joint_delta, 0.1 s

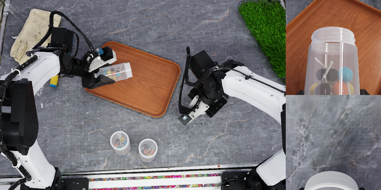R joints 29 99 59 -50 1 -102, 252 -169 27, 0 -1 -100, 76 65 -1, 56. L joints -6 109 67 -32 48 67, 361 137 72, 9 -77 -64, -99 -15 4, 55. Camera -17 46 864, 35 -2 -94, -4 -100 1

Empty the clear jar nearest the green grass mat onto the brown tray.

R500504485518498501466 L478508530448416521459
